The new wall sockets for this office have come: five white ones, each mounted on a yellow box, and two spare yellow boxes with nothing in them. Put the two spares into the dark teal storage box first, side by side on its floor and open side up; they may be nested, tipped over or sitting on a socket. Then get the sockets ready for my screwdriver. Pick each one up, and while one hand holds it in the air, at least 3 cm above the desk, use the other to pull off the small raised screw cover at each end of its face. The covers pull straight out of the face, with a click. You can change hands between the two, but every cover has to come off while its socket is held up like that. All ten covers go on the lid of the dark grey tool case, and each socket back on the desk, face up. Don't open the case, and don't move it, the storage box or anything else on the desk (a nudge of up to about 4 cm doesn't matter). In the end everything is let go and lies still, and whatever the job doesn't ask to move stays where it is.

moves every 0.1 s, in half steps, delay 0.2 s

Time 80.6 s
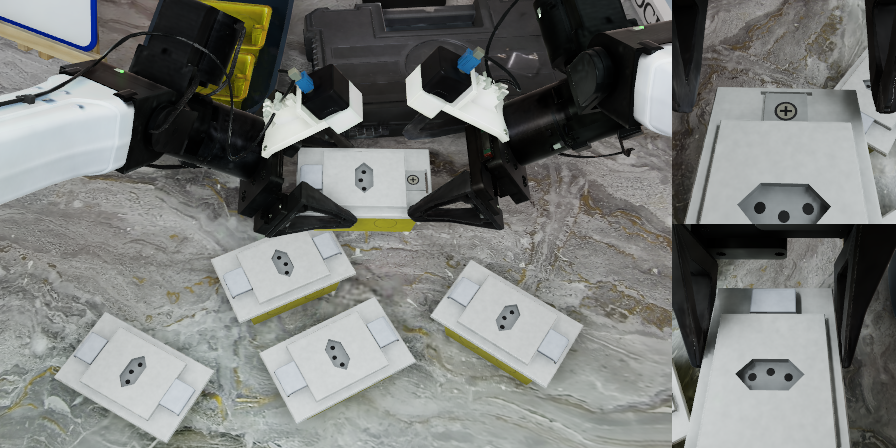C557 R514647363416554499500502600088 L502652362586551500501499400077

R474506488
R478508489
R481512490
R483514488
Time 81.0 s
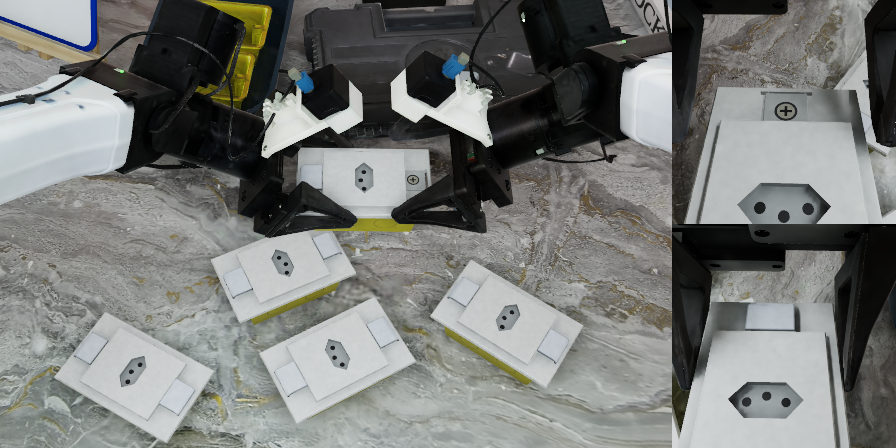C557 R510648362415552500500501600088 L502652362586551500501499400077

R481518487
R483518488
R485516489
R488514489
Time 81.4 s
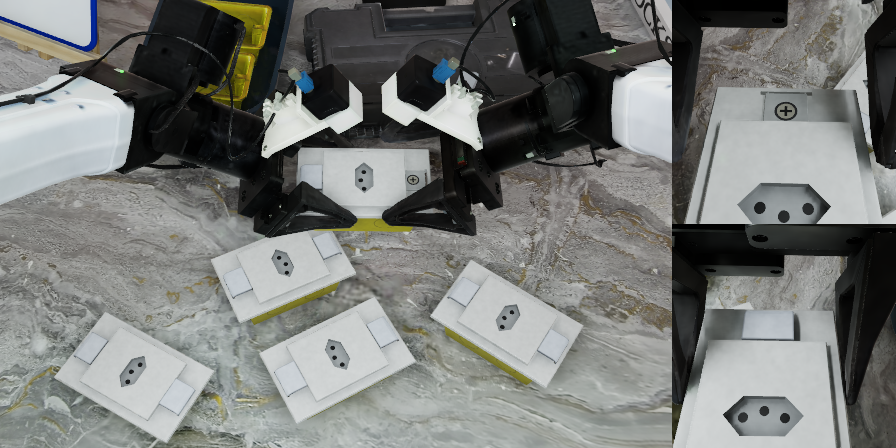C557 R508649362415552500500500600088 L502652362586551500501499400077

R493512488
R494512487
R494512487
R494512487
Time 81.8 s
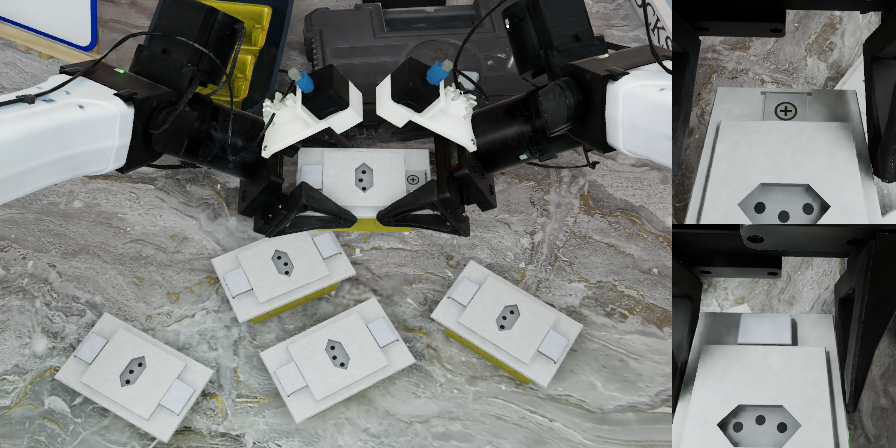C557 R508649363415552501500499600088 L502652362586551500501499400077

R495508488
R498504494
hold
hold
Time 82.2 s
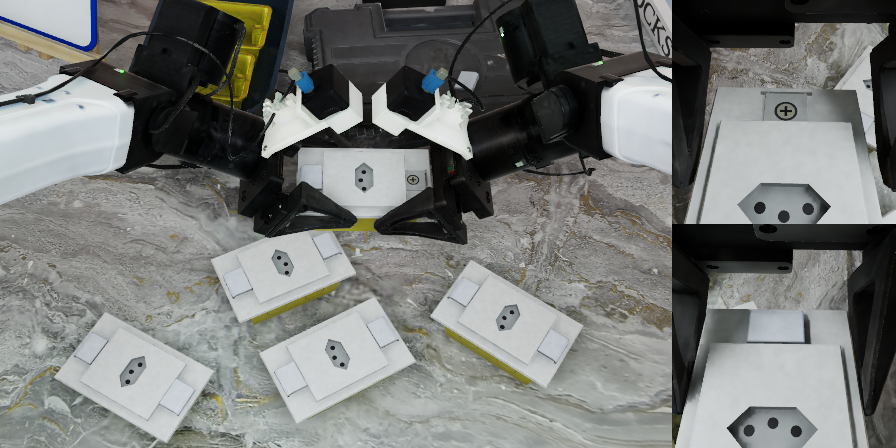C557 R507651361415553499500501600088 L502652362586551500501499400077

hold
R499498498501500502460
R499498498500500500460
R500496497498500501460
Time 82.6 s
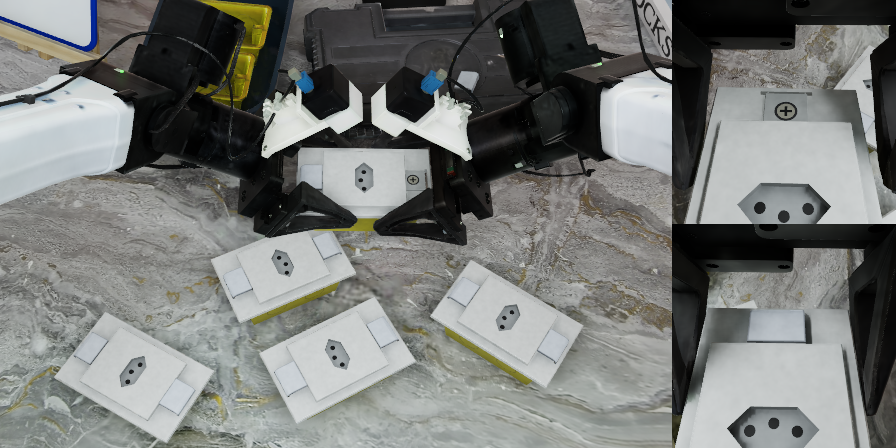C557 R507651361415553500500501600077 L502652362586551500501499400077

R500496497498500501460
R500496497498500501460
R500496497 L500500500500500500514
R500496497 L500498500500500500513
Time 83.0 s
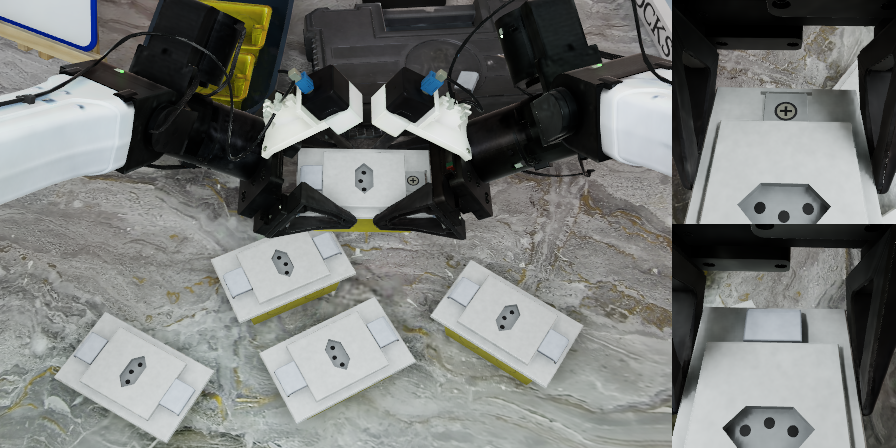C557 R507651361415553500500500600077 L502652362586551500501499400077

R500496497 L500498500500500500512
R499494498
R498492501 L497504497
R498492501 L499504496
